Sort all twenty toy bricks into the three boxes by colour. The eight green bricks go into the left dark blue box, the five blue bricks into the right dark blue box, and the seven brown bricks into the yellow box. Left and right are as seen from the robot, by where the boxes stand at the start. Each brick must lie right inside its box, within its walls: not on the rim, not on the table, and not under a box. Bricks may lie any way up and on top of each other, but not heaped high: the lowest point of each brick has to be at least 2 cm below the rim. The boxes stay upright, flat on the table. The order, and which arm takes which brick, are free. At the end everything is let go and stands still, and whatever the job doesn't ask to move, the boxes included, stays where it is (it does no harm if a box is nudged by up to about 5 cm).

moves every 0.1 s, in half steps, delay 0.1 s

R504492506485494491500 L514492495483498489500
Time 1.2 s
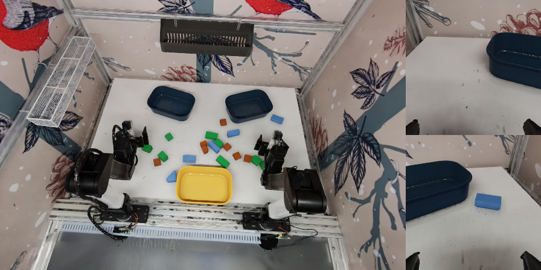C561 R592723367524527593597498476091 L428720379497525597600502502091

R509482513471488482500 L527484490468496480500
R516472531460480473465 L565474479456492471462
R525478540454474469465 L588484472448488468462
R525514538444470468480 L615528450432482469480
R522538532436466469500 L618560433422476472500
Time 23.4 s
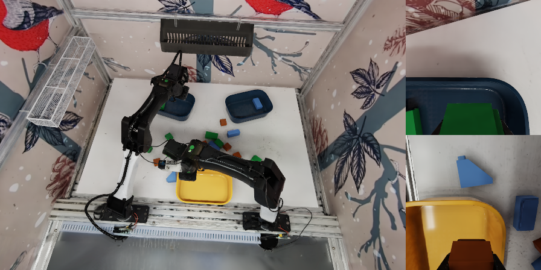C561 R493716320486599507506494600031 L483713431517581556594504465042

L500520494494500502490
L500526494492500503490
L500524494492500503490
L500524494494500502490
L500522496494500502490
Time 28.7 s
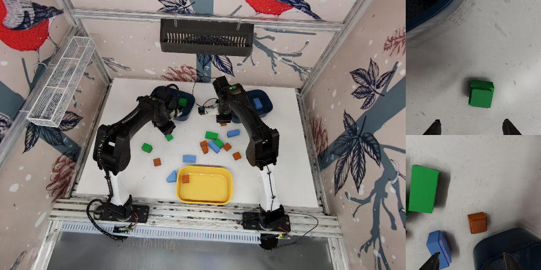C561 R534719394494598521494479598055 L466727380508599514566505425053

R516562527503480490500 L503508480486522499500
R499534514506484494500 L502498478490512499500
R490512507506488498500 L503488482492508497500
R489486511508492499500 L503488482492506497500
R488484507506494500500 L503488482492506497500
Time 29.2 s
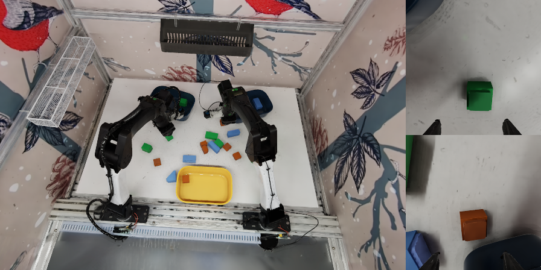C561 R540730398497598519487481597055 L466729379509599509559502419053

R490486501504494500500 L503488486494504498500
R490484501504494500500 L503490490
R490486501 L502492494
R494486500 L502496496
R498486502 L502496500
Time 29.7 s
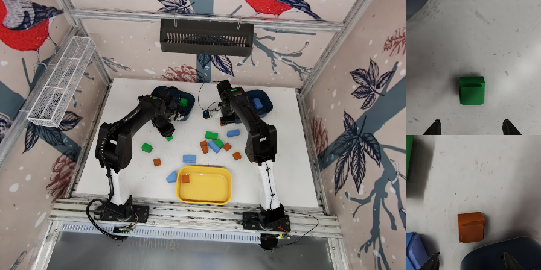C561 R539730398498598519484481597055 L466729377509599505558499418053

R500486504 L502496502
R500486504 L502496502
R500488502 L502496502
R502492500 L502496502
R504496498 L500496502
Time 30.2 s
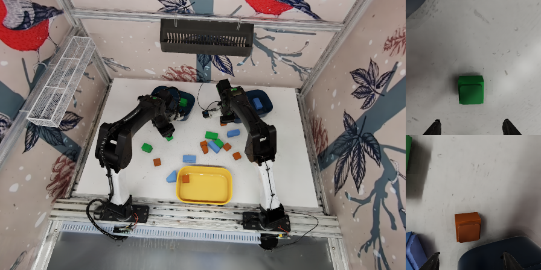C561 R538729399497598520484479596055 L466729377509599505558499418053

R502496498 L500496502
R502496498 L500496502
R502496498 L500496502
R502496498 L500496502
R502496498 L500496502
R500496498 L500496502
R500496498 L500496502
L500498502
L500498502
R502504498
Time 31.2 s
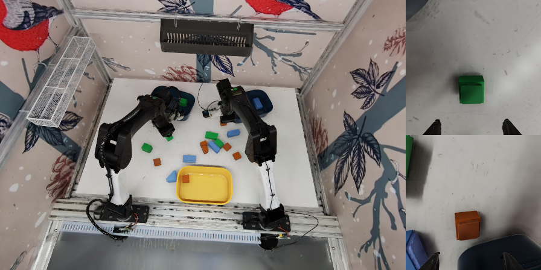C561 R538728399497598521484479596055 L466728378510599506558499418053

R502504498
R502504498
R502516504 L502514504
R505526510 L504528506
R505552512 L504558506
R503578516 L504590504
R503584514 L502598496494500502500
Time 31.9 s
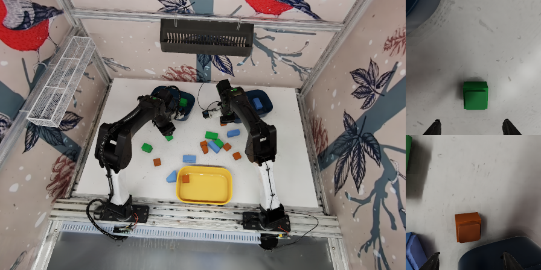C561 R539731398497598520484480597055 L467729379511599509558501418053

R499570520 L500594496492500503500
R500552522 L500572496494500502500
R499542518 L500552496494498502500
R501538512 L499542492492498503500
R503538508 L497540488490498503500
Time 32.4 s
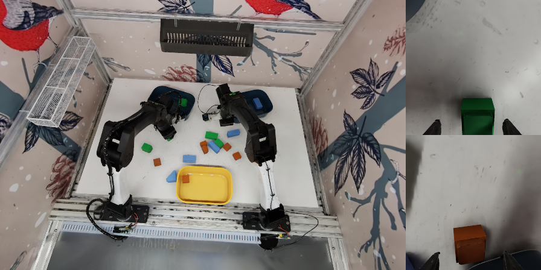C561 R538736400497597522484477596055 L468737380512599511558502418053

R504538504 L495540486490500505500
R504538502494500500492 L495540486488500505494
R504534500494500500492 L495536484490500505494
R502522498496500500495 L495526486492498503500
R498506498 L497510492
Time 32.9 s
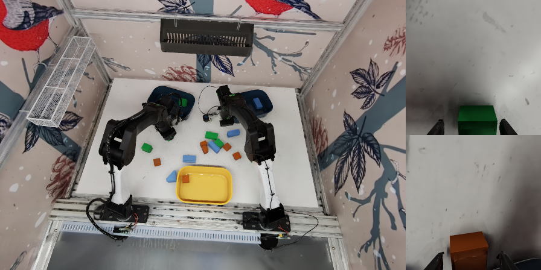C561 R540741401498598520484480597048 L467742379510599506558499418048

R494496500
R494494500
R496494500500500502460 L502498502500500500460
R496494500500500500460 L502498502500500500460
R498494500500500500468 L502498502500500500470
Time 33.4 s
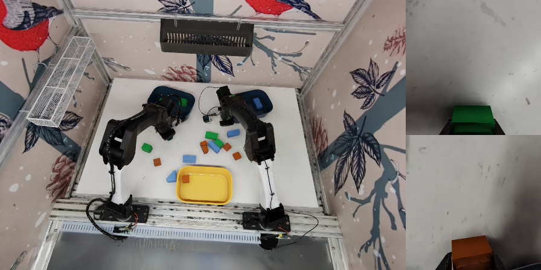C561 R539742400497598520484480597032 L467743378510599506558499419031

R498494500500500500468 L502498502500500500470
R500494500500500500468 L502498502500502500470
R498494500
R498496500
R492470499 L502478500
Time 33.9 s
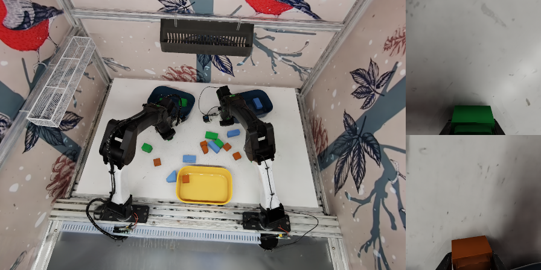C561 R539741401497598520484479597032 L467743379510599506558499419031

R488448495 L500458498
R487406489502502500490 L500428500504498500490
R486380477500504500490 L498404500506494498490
R489380435496508498490 L495378516514484495490
R493384400496512498490 L493356537522476492490
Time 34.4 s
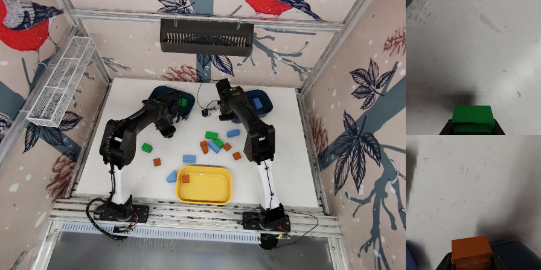C561 R536725401495597523484476596032 L468735380510599506560499420031

R495412354494514496490 L491358569527470492490
R492424334498514498490 L486376589529466490490
R488444332504516500490 L480412608525464490490
R485464343510518501490 L472452618519464491490
R483482351512520501490 L473490626515464491490
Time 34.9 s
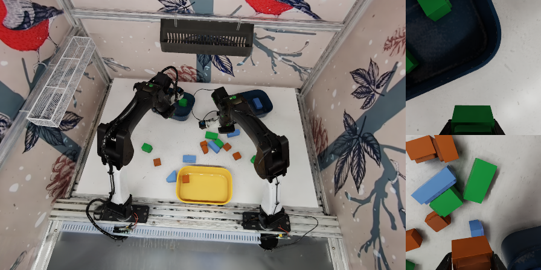C561 R534715370499599515487485598032 L470711397516595527571508430031

R486492355512522501490 L477502628515466491490
R484492355512524503490 L481494630519466487490
R487494353512524503490 L482482634525466484490
R490500360512526505490 L481490620529466482490
R493506372510526503490 L479504604529466480490
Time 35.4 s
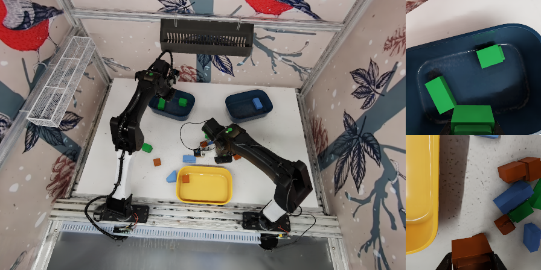C561 R529714333500599517492483598032 L468712426517589543585509449031

R500512410510528503490 L484516577525468480490
R502514440508528501490 L489516571527468480490
R510510473508526501490 L490508555523476484490
R512504493508520501490 L489482543521484488490
R512500503508514501490 L491454539524490492490
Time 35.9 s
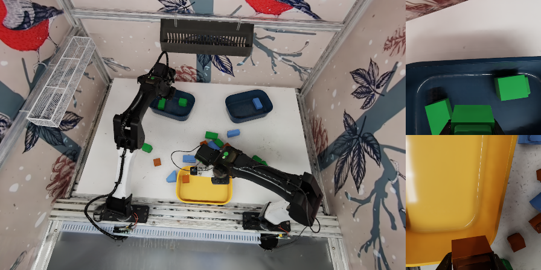C561 R528716319502598519502481598032 L467722432517586548592503462031

R510498503506508502490 L488452533522492494490
R508498501506506502490 L488456527518494497490
R508498501506504502490 L486460523516494497490
R508498501506504502490 L487462517514496499490
R504500502 L491466511510496499490
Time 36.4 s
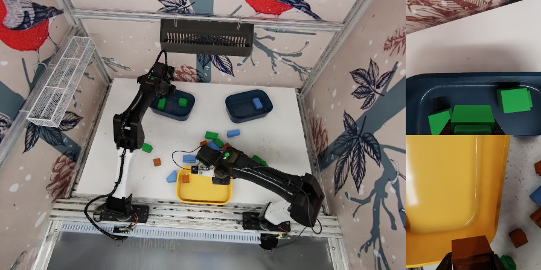C561 R529716319502598520505479598032 L466720436517583553593503465031

R500500502 L496470504508498499490
L500470502506500500490
L502478500
L502490500
hold
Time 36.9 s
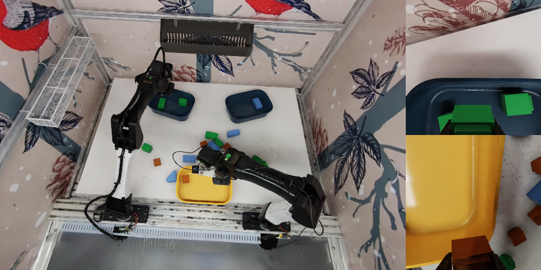C561 R529716320502598522506478597032 L465716437517581556594505466031

L502504500
L502504500
L502504500
L502504500
L502506498
L502510498
